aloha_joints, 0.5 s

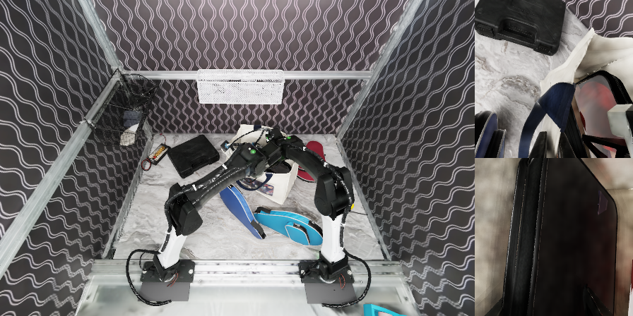R joints 23 119 103 -58 -35 -31, 387 -37 128, -2 61 -79, 85 -40 -34, 56. L joints -52 119 123 -83 -44 -99, 356 40 234, 63 33 -71, 67 -68 29, 11. Camera -123 38 883, 62 0 -79, 0 -100 0
[-0.915, 2.079, 2.149, -1.449, -0.769, -1.725, 0.12, 0.402, 2.083, 1.803, -1.011, -0.605, -0.540, 0.60]

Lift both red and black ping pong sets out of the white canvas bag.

[-0.915, 2.079, 2.149, -1.449, -0.769, -1.725, 0.06, 0.409, 1.952, 1.702, -0.820, -0.332, -0.564, 0.35]
